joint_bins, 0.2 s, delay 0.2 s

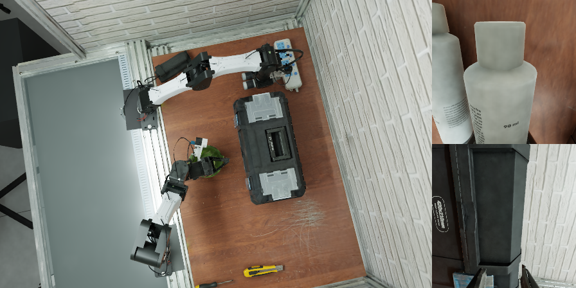R joints 66 101 42 48 56 -81, 295 18 164, 98 17 -12, 11 2 99, 33. L joints 5 146 138 -82 1 -2, 491 348 49, 1 -1 -100, 14 -99 1, 34. Camera 260 -65 1332, 1 13 -99, 99 -12 -1

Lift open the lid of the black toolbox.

128 128 128 128 128 128 89 128 128 129 127 128 128 0
